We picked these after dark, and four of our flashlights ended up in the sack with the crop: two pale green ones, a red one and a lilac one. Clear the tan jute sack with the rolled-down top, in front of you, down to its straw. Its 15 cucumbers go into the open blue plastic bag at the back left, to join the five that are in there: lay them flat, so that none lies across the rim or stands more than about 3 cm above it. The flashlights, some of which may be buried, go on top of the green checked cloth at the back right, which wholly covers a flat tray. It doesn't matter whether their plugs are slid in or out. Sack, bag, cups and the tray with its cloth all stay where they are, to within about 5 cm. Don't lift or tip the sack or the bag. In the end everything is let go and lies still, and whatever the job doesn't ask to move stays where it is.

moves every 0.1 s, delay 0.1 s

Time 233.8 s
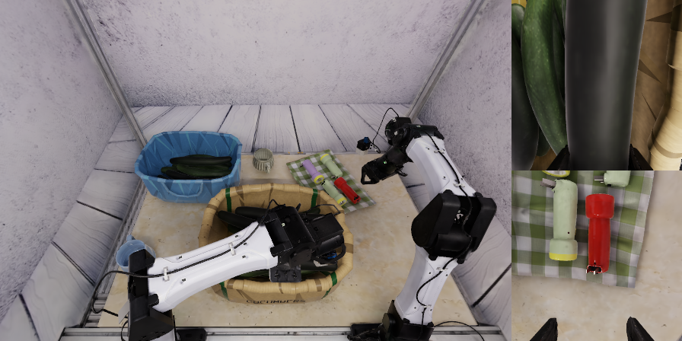C549 R598662381488597522589501545048 L515651306501596527500527404037

L497469513514498495500
L498476512510498496500
L500477511509498495500
L502477510508498494500
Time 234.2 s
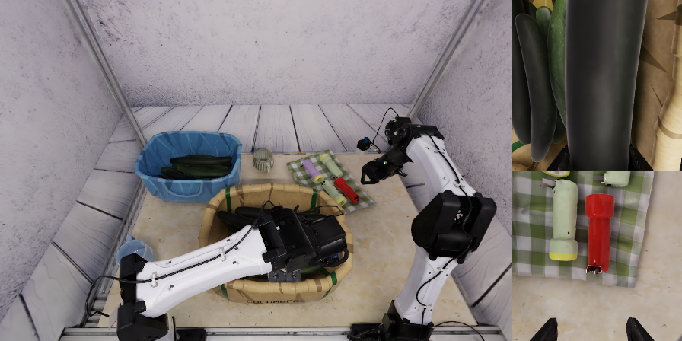C549 R598662381488597522589501545048 L514646306501594534500534406037

L503477510508498493500
L503479509508499494500
L501485507506499495500
L501491504504499497500
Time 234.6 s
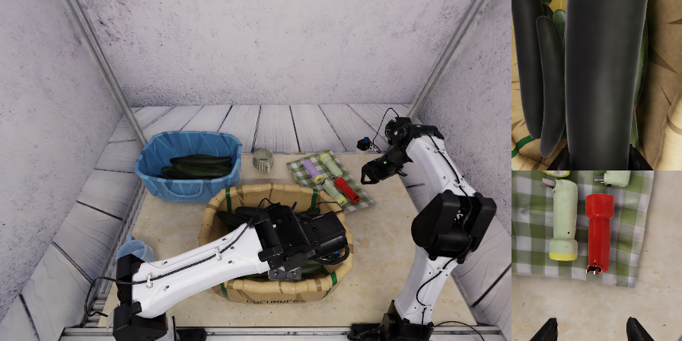C549 R598662381488597522589501545048 L514643308504592538502538408037

L502495502
L503498501
L503500501
L502501500
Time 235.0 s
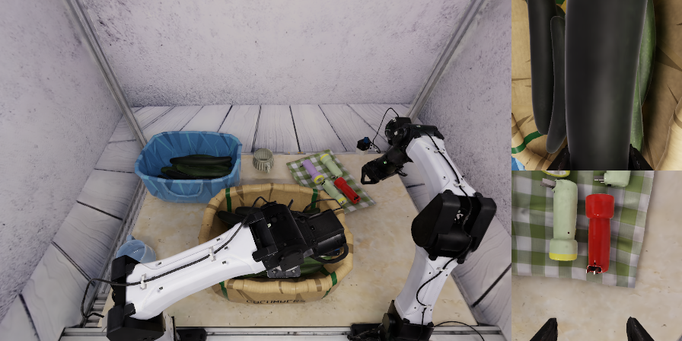C549 R598662381488597522589501545048 L514641309505591541504541409037

L502501500
L502501500
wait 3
L494501508
L487500516500501500500
L474500529501502500500
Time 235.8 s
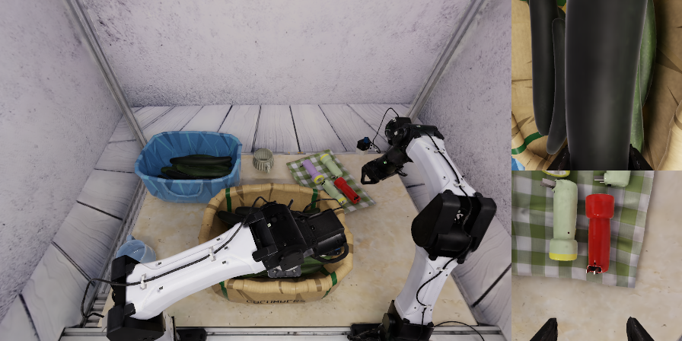C549 R598662381488597522589501545048 L514640310506591541505541409037

L462500540501503501500
L451499548501505502500
L450499553501507502500
L452501555501509501500
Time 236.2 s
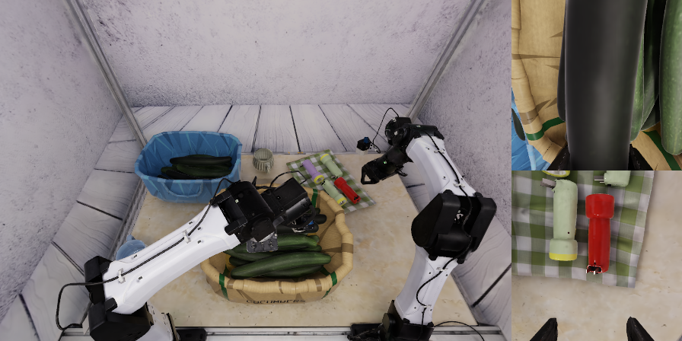C549 R598662381488597522589501545048 L500638324504590544508544410037

L456503556501512501500
L460505556501513500500
L462505558502514499500
L464505559502515498500
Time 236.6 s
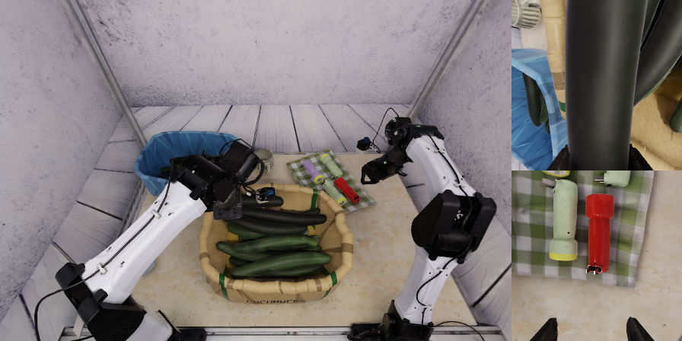C549 R598662381488597522589501545048 L480637343500589546508546411037

L466507562502515497500
L468509567502515497500
L471507571504515496500
L471504573506515495500
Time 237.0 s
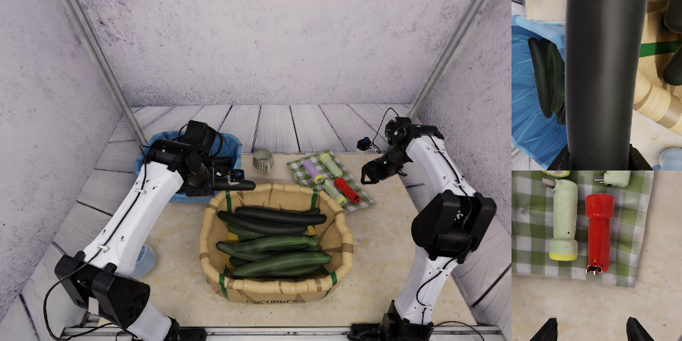C549 R598662381488597522589501545048 L460640361499590544504544411037

L470502573507514494500
L471501569507514494500
L473502566507513494500
L480510556505513494500
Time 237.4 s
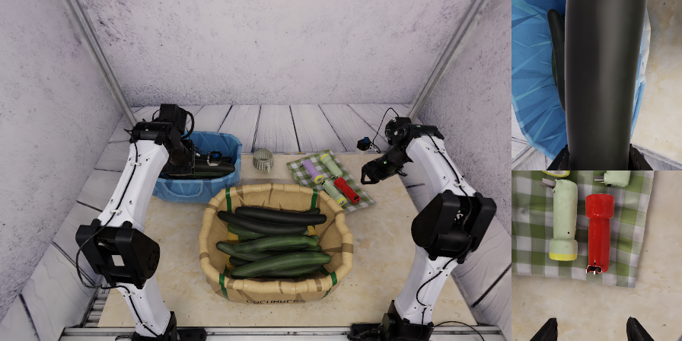C549 R598662381488597522589501545048 L444641381499588547501547412037

L485518548503513494500
L494534534496512493500
L501545525491510492500
L508556515486509491500
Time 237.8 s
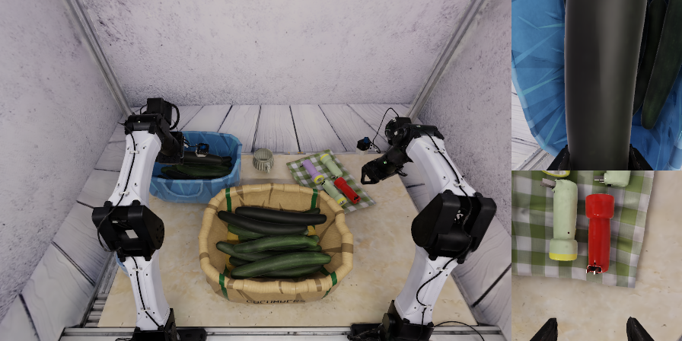C549 R598662381488597522589501545048 L433647395500589547497547412037

L513563507484508490500
L515561501484507490500
L515555499485505490500
L514544499488504490500
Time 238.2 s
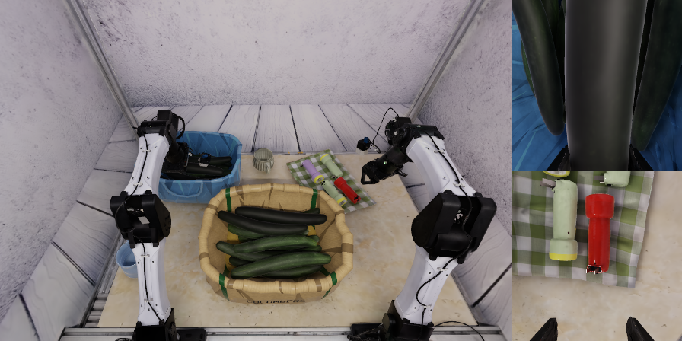C549 R598662381488597522589501545048 L432666397502595531495531405037

L514536500490504490500
L514528498492504491500
L514524497493504491500
L514521495493504491500
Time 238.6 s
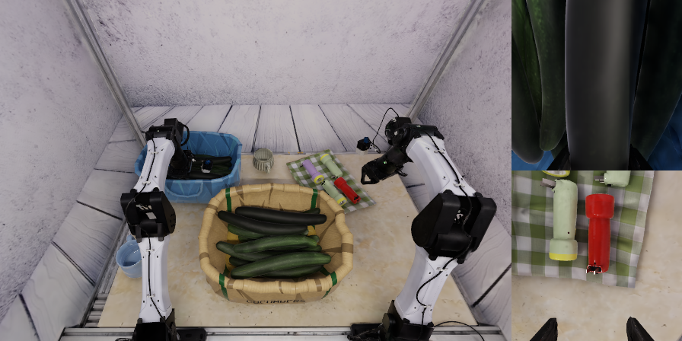C549 R598662381488597522589501545048 L432676398502597523495523403037

L514520495493503490500
L514517495494503490500
L514514494494503491500
L514511493495503491500
